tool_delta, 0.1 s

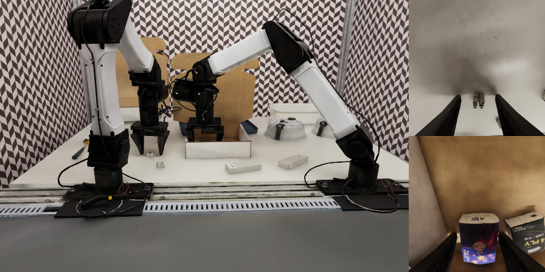R 2 316 891, 1 99 13, 100 0 -4, 69. L -167 322 862, 0 100 1, 99 0 -16, 55. Camera 340, 0 30 95, 100 0 0

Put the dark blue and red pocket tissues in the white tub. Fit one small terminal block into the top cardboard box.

R500500500500500500498 L500500500500500500497
